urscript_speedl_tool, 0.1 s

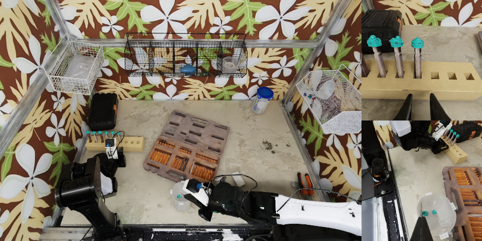R 23 692 219, -80 51 31, 36 0 93, 2. L -297 827 487, 2 35 94, 100 -3 -1, 22. Camera 885, 0 78 63, 100 0 0

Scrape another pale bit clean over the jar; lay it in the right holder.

speedl(in_tool([0.000, 0.000, 0.000, 0.00, 0.00, 0.00]), a=5) # right
rq_move(255) # right
speedl(in_tool([0.000, -0.007, -0.001, 0.00, 0.00, 0.00]), a=5) # left
rq_move(194) # left
